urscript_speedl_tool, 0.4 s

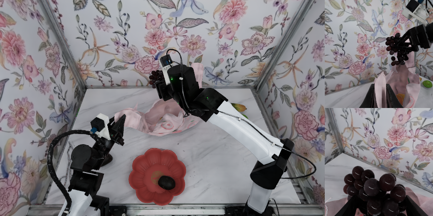R 16 473 529, -32 35 88, 91 -16 39, 69. L -150 533 397, 43 -25 87, 89 -2 -45, 17. Camera 868, 0 77 64, 100 0 0

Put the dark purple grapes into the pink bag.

speedl(in_tool([0.000, 0.001, 0.001, 0.00, 0.00, 0.00]), a=5) # right
rq_move(88) # right
speedl(in_tool([0.000, 0.000, 0.000, 0.00, 0.00, 0.00]), a=5) # left
rq_move(255) # left
